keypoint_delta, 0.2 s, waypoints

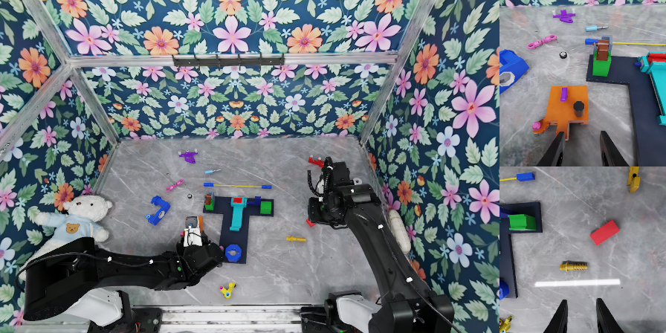R 193 713 372, -12 94 31, 99 15 -7, 27. L -186 818 362, -9 49 87, 100 5 7, 34. Camera 883, -1 78 62, 100 1 0

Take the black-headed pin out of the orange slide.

R518496479496491518487492524 L500501500504500499495500499
